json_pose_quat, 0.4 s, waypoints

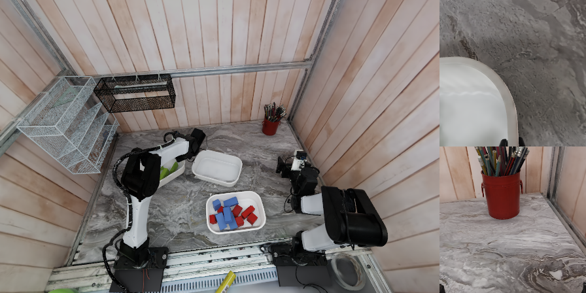R 371 -338 127, 98 -5 -18, -6 -100 -5, 95. L 461 212 65, 42 54 -73, 59 -77 -23, 6. Camera -88 -21 805, 63 1 -78, -1 -100 -3
{"right": {"position": [0.371, -0.338, 0.127], "rotation": [0.002, 0.767, -0.038, 0.641], "gripper": 0.095}, "left": {"position": [0.461, 0.212, 0.065], "rotation": [0.215, -0.893, -0.261, -0.296], "gripper": 0.006}}

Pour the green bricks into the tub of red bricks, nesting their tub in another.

{"left": {"position": [0.420, 0.166, 0.179], "rotation": [0.187, -0.897, -0.232, -0.325], "gripper": 0.000}}
